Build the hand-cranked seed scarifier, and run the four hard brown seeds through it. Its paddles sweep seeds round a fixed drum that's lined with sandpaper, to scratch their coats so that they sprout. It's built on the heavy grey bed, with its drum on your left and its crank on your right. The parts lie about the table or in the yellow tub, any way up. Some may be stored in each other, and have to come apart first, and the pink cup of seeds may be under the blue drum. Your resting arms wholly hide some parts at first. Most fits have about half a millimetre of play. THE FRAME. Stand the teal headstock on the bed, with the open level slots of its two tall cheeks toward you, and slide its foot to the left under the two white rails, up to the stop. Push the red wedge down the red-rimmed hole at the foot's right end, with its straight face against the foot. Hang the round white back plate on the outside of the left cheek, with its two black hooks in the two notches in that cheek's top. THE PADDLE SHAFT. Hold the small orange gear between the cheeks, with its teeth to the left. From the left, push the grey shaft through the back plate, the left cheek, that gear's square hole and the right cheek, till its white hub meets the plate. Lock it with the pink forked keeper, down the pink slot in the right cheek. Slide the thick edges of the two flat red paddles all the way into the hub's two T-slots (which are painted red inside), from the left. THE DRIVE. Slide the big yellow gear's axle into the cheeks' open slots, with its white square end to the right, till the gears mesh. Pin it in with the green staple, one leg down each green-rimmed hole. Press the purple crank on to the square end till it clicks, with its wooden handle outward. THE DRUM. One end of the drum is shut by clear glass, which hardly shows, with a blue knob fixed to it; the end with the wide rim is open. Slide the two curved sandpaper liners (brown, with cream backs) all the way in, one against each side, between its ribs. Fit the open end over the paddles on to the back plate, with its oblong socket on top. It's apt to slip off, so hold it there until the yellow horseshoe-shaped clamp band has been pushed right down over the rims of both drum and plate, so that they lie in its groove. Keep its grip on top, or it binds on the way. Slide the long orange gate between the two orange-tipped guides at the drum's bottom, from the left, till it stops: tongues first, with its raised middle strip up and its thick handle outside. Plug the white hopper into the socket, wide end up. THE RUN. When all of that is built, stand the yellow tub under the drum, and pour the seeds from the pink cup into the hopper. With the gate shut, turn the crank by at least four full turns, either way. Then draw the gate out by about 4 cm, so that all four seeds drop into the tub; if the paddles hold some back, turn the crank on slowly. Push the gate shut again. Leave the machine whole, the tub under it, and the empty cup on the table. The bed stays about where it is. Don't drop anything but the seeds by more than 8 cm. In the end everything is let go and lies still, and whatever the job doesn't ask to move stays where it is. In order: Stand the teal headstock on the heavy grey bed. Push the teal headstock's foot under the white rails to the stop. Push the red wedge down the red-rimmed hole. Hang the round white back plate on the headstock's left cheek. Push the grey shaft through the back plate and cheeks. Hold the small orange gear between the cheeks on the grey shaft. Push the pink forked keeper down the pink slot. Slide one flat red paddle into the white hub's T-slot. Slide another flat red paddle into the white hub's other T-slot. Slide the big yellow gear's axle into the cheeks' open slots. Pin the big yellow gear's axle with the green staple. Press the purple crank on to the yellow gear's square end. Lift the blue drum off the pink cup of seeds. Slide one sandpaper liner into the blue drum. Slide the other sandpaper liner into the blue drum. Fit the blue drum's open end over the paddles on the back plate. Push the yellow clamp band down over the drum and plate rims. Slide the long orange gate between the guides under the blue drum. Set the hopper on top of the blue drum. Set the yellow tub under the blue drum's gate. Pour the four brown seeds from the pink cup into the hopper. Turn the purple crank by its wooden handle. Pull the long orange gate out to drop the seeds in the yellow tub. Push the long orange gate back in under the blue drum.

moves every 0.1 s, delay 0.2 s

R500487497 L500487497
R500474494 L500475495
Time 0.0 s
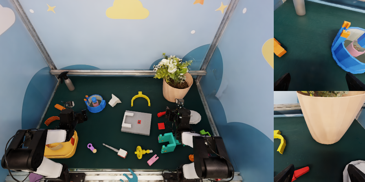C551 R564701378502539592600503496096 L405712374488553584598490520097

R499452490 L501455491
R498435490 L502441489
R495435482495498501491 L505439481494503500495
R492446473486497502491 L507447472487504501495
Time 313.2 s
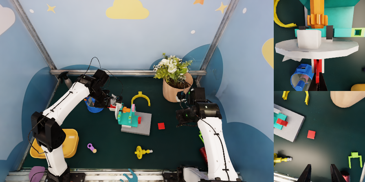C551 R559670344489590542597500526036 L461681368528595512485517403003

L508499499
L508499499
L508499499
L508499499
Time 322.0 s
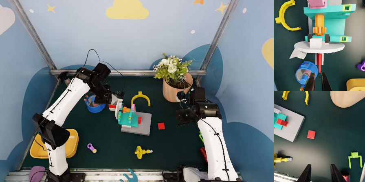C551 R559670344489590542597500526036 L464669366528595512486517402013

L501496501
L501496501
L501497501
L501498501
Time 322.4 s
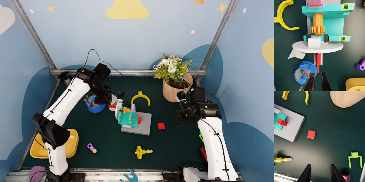C551 R559670344489590542597500526036 L464670366527595511485516402013

L501498501
L501498501
hold
hold
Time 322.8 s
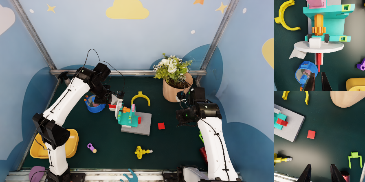C551 R559670344489590542597500526036 L464669366528595512486517402013

hold
L501501504500499496494
L502502508499498492494
L503504511498497489490
L505506512497497487495
L507510510497498486500
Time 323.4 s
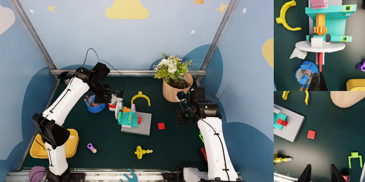C551 R559670344489590542597500526036 L464669367530595512487517402002

L509512509497499486500
L509516505498500489500
L509515502500501491500
L508511494501501494500
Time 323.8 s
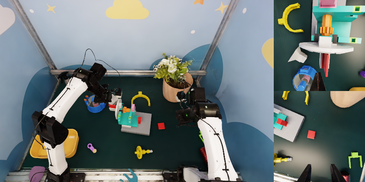C551 R559670344489590542597500526036 L463673371539592510492514401000

L506503488502501495500
L505492483504501495500
L504488479505501494500
L503491478504500495500
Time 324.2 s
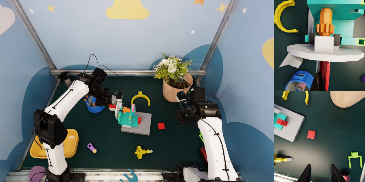C551 R559670344489590542597500526036 L464681370540591507492511401000

L504497477503500495500
L506503480502500496500
L505508482501500496500
L501504486502500496500
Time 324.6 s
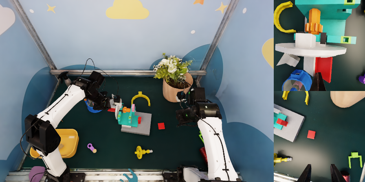C551 R559670344489590542597500526036 L462681364541591509492513401000

L496500488502499496500
L489482488503499496500
L484468487503500496500
L479462486502500496500
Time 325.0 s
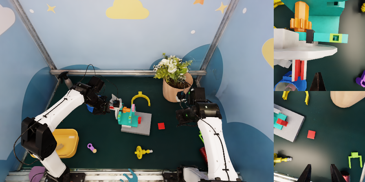C551 R559670344489590542597500526036 L461685359541591508492513401000

L478461485501501497500
L487471485500502497500
L494483486499502498500
L499491487499502498500
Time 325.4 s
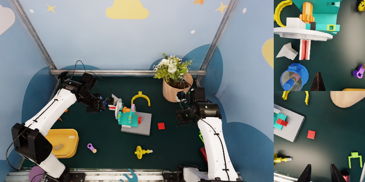C551 R559670344489590542597500526036 L456677359543590512494516401000

L501493491
L501492493500501497500
L502492493500501497500
L502492494
